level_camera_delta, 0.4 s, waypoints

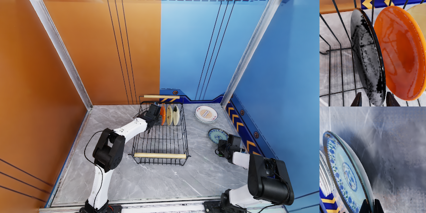R 411 814 452, 11 72 68, -14 69 -71, 5. L -13 732 608, 18 70 69, 98 -7 -19, 30. Camera 852, 1 71 70, 100 -1 0

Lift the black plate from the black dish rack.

R501511506501500499496 L511501523504501495501
